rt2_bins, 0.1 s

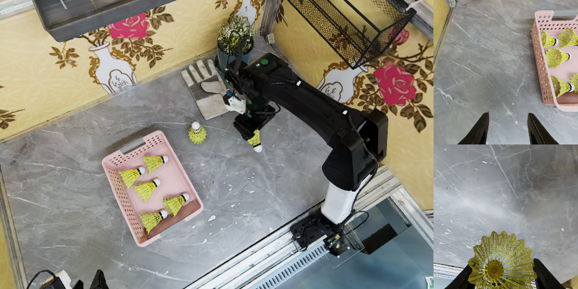R 340 -237 120, -15 1 -99, 28 -96 -5, 60. L 185 303 173, 74 0 -67, 0 -100 0, 44. Camera 155 -3 754, 29 -17 -94, -48 -88 1

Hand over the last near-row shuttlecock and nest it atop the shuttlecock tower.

0 128 128 128 128 128 128 100 128 128 128 128 128 128 131
